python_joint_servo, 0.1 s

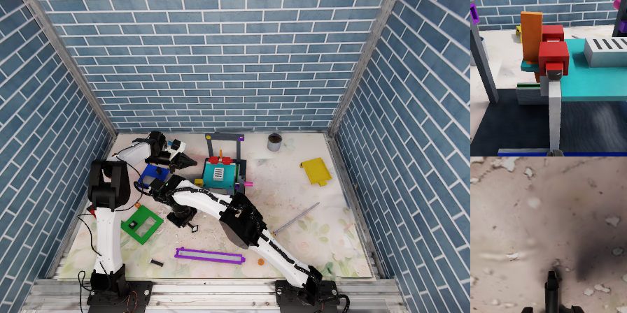R joints 61 143 130 -76 0 6, 238 113 34, -1 -1 -100, 81 -59 0, 27. L joints -6 137 107 -53 78 83, 451 97 125, -7 -98 -20, -100 7 0, 0. Camera -120 -86 875, 63 1 -78, 0 -100 -2
right.servo_j([1.068, 2.503, 2.264, -1.335, 0.005, 0.105])
right.gripper.move(0.027)
left.servo_j([-0.098, 2.390, 1.876, -0.934, 1.365, 1.448])
left.gripper.move(0.000)

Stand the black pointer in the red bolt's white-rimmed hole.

right.servo_j([1.070, 2.518, 2.233, -1.293, 0.013, 0.110])
right.gripper.move(0.028)
